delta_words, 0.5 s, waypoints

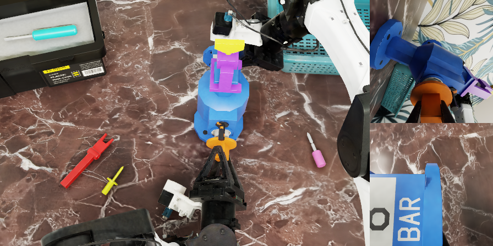R 97 764 474, -54 84 2, 5 1 100, 9. L 52 753 271, 7 0 100, -47 -88 3, 22. Camera 857, -1 91 41, 100 1 0

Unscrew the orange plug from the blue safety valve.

R up 1 tipaway 0 close 9 L left 5 down 3 near 43 tipleft 1 close 22
